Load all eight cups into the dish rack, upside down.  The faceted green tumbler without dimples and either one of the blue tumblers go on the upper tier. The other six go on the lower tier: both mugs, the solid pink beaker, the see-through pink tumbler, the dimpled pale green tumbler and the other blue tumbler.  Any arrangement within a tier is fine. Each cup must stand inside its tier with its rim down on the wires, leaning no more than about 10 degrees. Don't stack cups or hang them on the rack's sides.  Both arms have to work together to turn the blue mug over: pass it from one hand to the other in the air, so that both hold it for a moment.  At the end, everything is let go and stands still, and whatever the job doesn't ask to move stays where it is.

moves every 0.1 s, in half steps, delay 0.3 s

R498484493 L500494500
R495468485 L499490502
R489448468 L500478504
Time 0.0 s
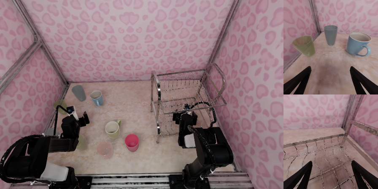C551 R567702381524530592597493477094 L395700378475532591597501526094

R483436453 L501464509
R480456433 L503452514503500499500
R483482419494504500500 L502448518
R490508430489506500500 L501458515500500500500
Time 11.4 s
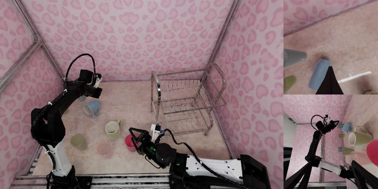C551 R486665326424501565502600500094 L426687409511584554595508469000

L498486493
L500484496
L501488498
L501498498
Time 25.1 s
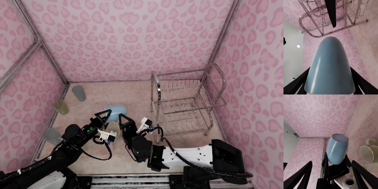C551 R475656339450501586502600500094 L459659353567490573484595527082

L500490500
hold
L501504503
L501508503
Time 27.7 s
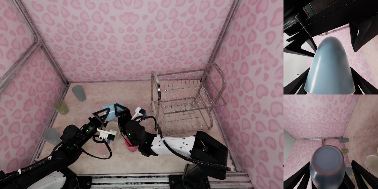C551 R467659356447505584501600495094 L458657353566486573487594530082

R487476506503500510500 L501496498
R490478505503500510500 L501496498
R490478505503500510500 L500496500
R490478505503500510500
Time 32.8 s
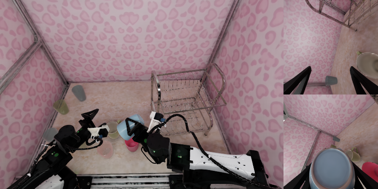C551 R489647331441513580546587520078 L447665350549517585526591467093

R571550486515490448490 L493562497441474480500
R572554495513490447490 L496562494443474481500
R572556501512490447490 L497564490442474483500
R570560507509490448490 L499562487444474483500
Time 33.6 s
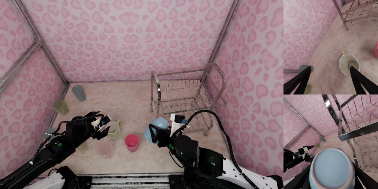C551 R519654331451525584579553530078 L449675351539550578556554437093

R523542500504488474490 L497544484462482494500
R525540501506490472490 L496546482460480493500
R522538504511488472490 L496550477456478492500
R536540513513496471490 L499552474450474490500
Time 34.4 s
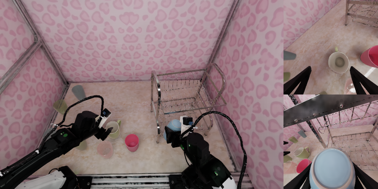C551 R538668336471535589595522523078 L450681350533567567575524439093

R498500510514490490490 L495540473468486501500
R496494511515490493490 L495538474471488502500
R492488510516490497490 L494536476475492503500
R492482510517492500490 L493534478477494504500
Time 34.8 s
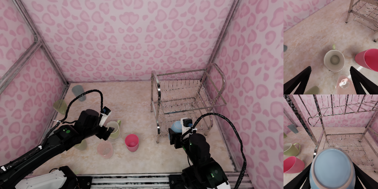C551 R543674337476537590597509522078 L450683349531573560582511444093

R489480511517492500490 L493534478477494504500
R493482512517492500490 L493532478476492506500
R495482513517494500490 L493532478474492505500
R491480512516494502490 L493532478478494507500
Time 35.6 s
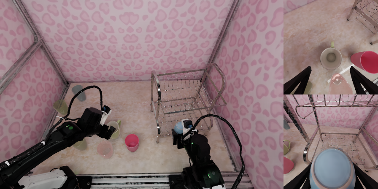C551 R548677338482537591598498520078 L451685347530579554587500452093

R482476508512490509490 L492528482488502508500
R485478507512492509490 L493524485490502509500
R487480506509494505490 L494522487491502507500
R494486504507498505490 L495514492494500504500
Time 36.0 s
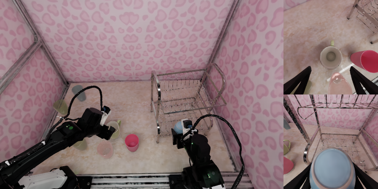C551 R547677339480535591598498522078 L451686346529580552588500452093

R499492502 L495508496
L496504499
hold
hold
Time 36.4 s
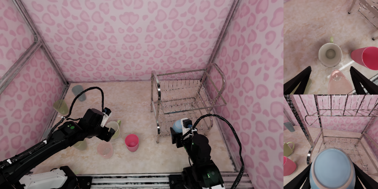C551 R545674340477531592597499524078 L451688345527583549587500451093

R502504501
hold
R496508511502498501490 L500506500
R489512524504492501490 L502506501
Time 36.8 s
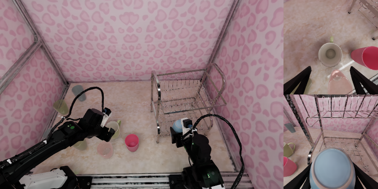C551 R545674340477530593597500524078 L451688345527583549587500451093

R481518538507486503490 L503510503
R478518547512482502490 L504514506503500497500
R474512552518478503490 L505518508505500498500
R471500553525474503490 L508518512506500496500
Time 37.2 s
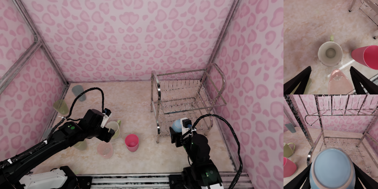C551 R545677342476530592597502525078 L450689344527584548587500451093

R471486555529476502490 L511516515508502495500
R471476553531476503490 L513516518508500495500
R471470553532478501490 L516518521508502496500
R472468551532482501490 L516516525506500496500
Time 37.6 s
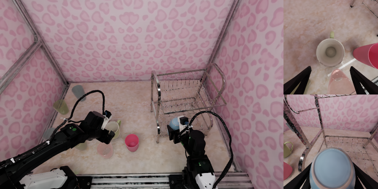C551 R543685350468529590595504532078 L450694343526584547587500451093

R475476550530486500490 L519514529506500496500
R476484547528490500490 L519514529506502496500
R475490548524492498490 L518514530506502496500
R471492553523494500490 L518514532505502498500
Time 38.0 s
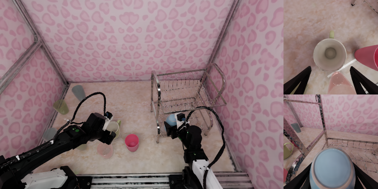C551 R539688358461524589592505539078 L451698345526584547587500451093

R470486568522496500490 L516512532
R473476577522500500490 L517510530505502498500
R481472574517502500490 L514504526507502498500
R486474565515504499490 L514500526507502498500
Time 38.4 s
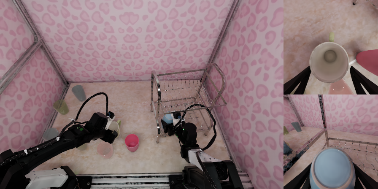C551 R535694366456521587590504544078 L453702348526584547587500451093

R490476556513504500490 L510500525507502498500
R489478551511504500490 L511500523505502498500
R491480546508502501490 L509498522505502498500
R492482538506502500490 L509496521505502498500
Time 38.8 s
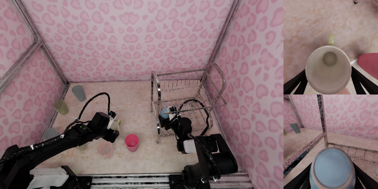C551 R532694375456518588589502545078 L454704349526584547587500451093

R494490532 L509494521507502498500
R496498526 L510494519507502498500
R495504524 L509494521507502498500
R495502524 L509494521505502498500
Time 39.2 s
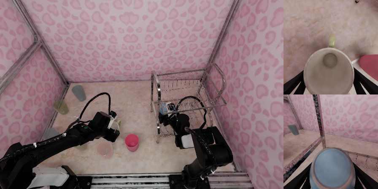C551 R531692380456516588590501545078 L454705350526585547587500451093

R495502526 L508494518
R497502520 L508492518505502498500
R498504516 L508490518507502498500
R498504510 L508490518507502498500
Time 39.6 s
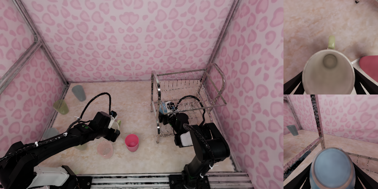C551 R530693382456515588590501545078 L454705351526585547587500451093

R498504510 L508490518507502498500
R498504510 L507490515505500498500
R498504510 L506488513
R499504508 L505488508
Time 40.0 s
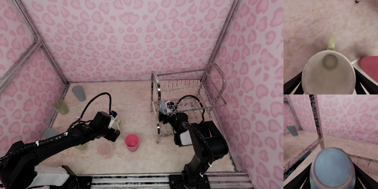C551 R530693383456514589590501545078 L454705351526584547587500451093

R500504506 L504492506
R499504502
R499504502
R500504500
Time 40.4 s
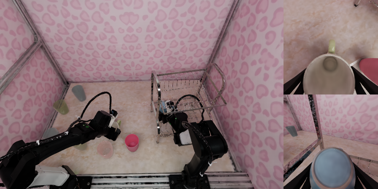C551 R530693384456514589590501544078 L455704353527583548587500451093

R500504500
R500504500
R500504500
R501504498
R501504498
R501504498
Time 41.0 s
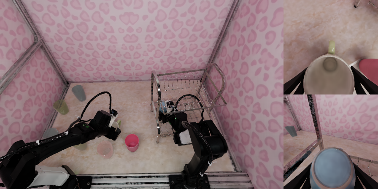C551 R530693384457514589590500544078 L455704353527583549587500451093

R501504498
R501504498498500499514 L500500500500500500460
R501504498498500499513 L500500500500500500460
R501504498498500499512 L501500498500500500460
R501506498 L501500498500500500460
R501506496 L500500500500500500460
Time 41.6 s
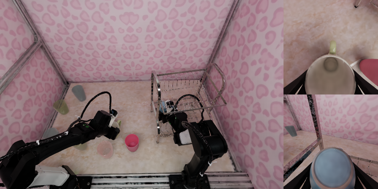C551 R530693385457514589590500544090 L455704353527583549587501451082

R501506496
R505494487 L500496500
R511484476 L500490500
R525482452 L502470501501500498490
R535492430 L504452501501498496490
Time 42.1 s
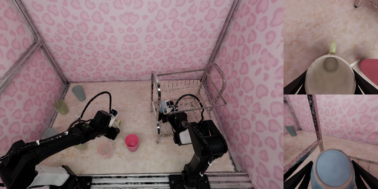C551 R530693385457514589590500544090 L455704353527583549587501451082

R542512416492500499500 L507434503502494488490
R539520412490498498500 L512418507508492479490
R529524423487496500500 L514416509510490474490
R526524426487496500500 L514418508512488468490
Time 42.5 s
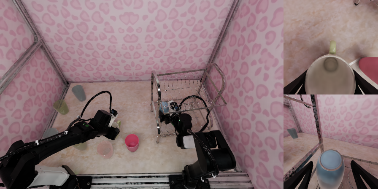C551 R535686376459510591591498542090 L455703352526585546587500451082

R522526425483498500500 L515424510511484466490
R520530430479502499500 L515432510510482461490
R516530440477504500500 L517436511510482457490
R514540452470508501500 L519438511511482455490
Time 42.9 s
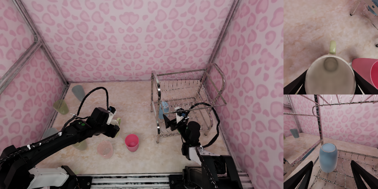C551 R542683365460508591592497540090 L456695352532581549589492455082

R514550458463510501500 L521442512513484454490
R515546459461514502500 L523444513513484454490
R519534462463518501500 L522442515514484452490
R522516459466522500500 L523438517516484451490
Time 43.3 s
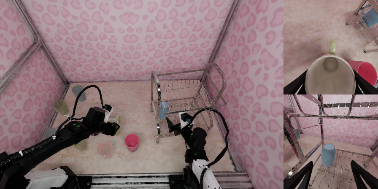C551 R543678358462506592592495538090 L457690351538577551590480462082

R521512455463524501500 L523432519517484449490
R520510446462528505500 L523428519517484449490
R519510437460530509500 L523424519518486447490
R503524441459526523500 L523422519520486448490
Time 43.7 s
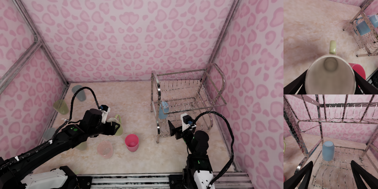C551 R545674350470513594595497531090 L458688351546569555589464470082

R492534452461522535500 L521422519520486448490
R480544467464516544500 L521420519520486448490
R476538478471516549500 L519416518520486446490
R470522489478516554500 L519412518521486444490
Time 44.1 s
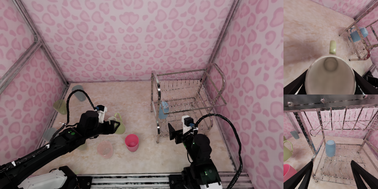C551 R543670342472520594596506527090 L459685351552562559584452477082

R463514495481514557500 L517410517521488444490
R458510503481516557500 L517406517521488444490
R450504509481516557500 L515404516523488445490
R437496508483516558500 L511402515524488443490
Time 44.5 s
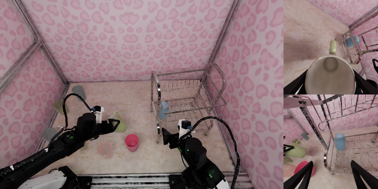C551 R533673336463524590590534528090 L460682351557552564575436484082

R433488509484516560500 L510400514524488443490
R460488510491518546500 L508406514524490453490
R460482510491520546500 L508404514526490454490
R450478507490516550500 L504402512526490452490
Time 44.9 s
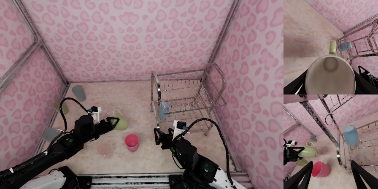C551 R522673335457525587580554524090 L461679352560543568566426489082

R451484505491512541500 L503408510524492458490
R447474506492512544500 L501406509525490456490
R444456507493514553500 L499400508526490452490
R451456505494510545500 L498406506527490457490
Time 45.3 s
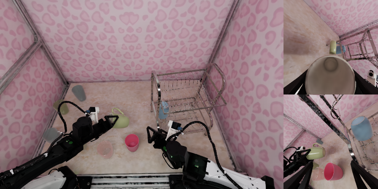C551 R511673335454522586568571517090 L461676353562534571555417492082

R446448507492510548500 L499404504526492454490
R443444509491510552500 L497398503526492452490
R450450507493508547500 L497400501526492454490
R443454509493508547500 L494398500526492452490
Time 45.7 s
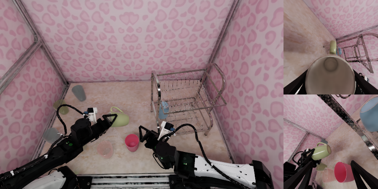C551 R502670335453519586555582512090 L461674353562527574545411494082

R440460512491506548500 L493396497527492450490
R448456508492506544500 L493402497527492457490
R449456511493504542500 L493402497527494457490
R455462511494504538500 L491402495526494459490
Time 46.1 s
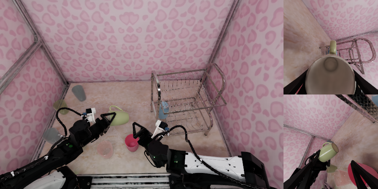C551 R492665336452514587538592507090 L461671353562519576534406496082

R455468511493504536500 L489404494526494459490
R465476508494504528500 L489408494527496463490
R471478508495502524500 L491412495525496467490
R476482508497502520500 L492414493526496469490
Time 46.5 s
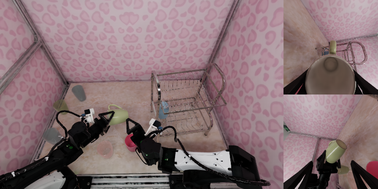C551 R485661337451509586523597504090 L460669354561513578526404496082

R478488509497502518500 L492416493526496471490
R478490507497502514500 L492418493526498471490
R480490507497502514500 L492420493525498473490
R480488507498502512500 L490420492527498474490
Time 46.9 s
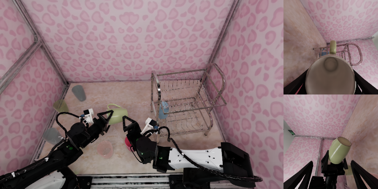C551 R480658338450505587512599501090 L460667354561510579520402496082

R480492507498502512500 L490420492527498474490
R485496507497502507500 L490422492526498476490
R490500505498502506500 L490422492526498476490
R494500504 L492422493526498478490
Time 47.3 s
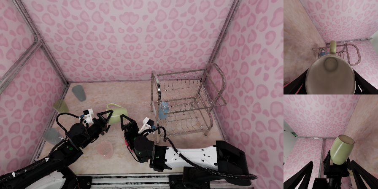C551 R477656339450502587505600500090 L460666353561508579517402496082

R497502503 L492422493526498478490
R497502503 L492426493525498479490
R497504503 L495438496522498482490
R497504503 L497454497516498487490
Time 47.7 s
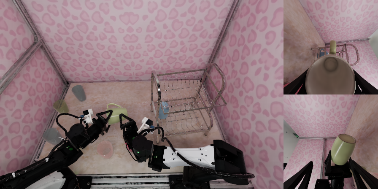C551 R476656339450502587502600499090 L460664353561504579515401494082

L499468497512500492490
L501480498507500494490
L501488498
L500494500
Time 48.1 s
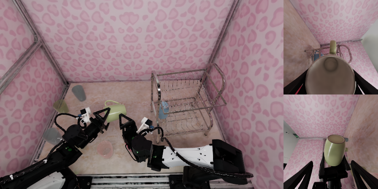C551 R475656340450502587503600499090 L459658353560495580509401487082

hold
hold
hold
R488498527499496504500
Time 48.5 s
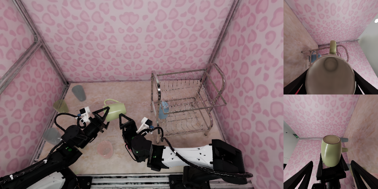C551 R475656340451502587502600499090 L459656353560492580507401485082

R477498549498494506500
R470498562499492508500
R473500537500490506500
R470498523500488506500
R473492522500490504500
